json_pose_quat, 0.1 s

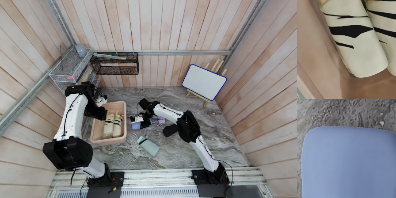R 337 118 16, -15 49 -86, 96 27 -1, 48. L 294 354 214, 6 1 -100, -31 -95 -3, 65. Camera -49 62 800, 63 -1 -77, -2 -100 0
{"right": {"position": [0.337, 0.118, 0.016], "rotation": [0.216, -0.583, -0.768, -0.154], "gripper": 0.048}, "left": {"position": [0.294, 0.354, 0.214], "rotation": [0.010, -0.988, 0.155, -0.028], "gripper": 0.065}}

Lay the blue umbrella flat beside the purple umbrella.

{"right": {"position": [0.337, 0.116, 0.043], "rotation": [0.218, -0.588, -0.764, -0.150], "gripper": 0.004}}
